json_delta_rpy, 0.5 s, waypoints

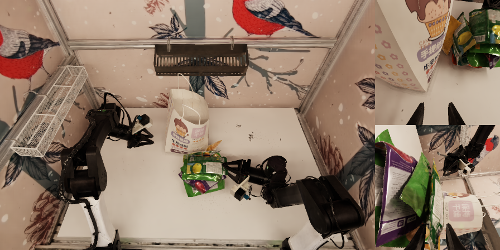R 298 -100 146, 32 94 -7, 15 2 99, 26. L 419 207 169, 13 -81 -57, -98 -18 2, 30. Camera -120 22 909, 64 3 -77, 2 -100 -2

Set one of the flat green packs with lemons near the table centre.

{"right": {"position": {"x": 0.0, "y": 0.0, "z": -3.0}, "rotation": {"roll": 0.0, "pitch": 0.8, "yaw": -0.2}}, "left": {"position": {"x": 0.0, "y": 0.1, "z": -0.1}, "rotation": {"roll": 0.2, "pitch": 0.0, "yaw": 0.0}, "grip": 0.33}}
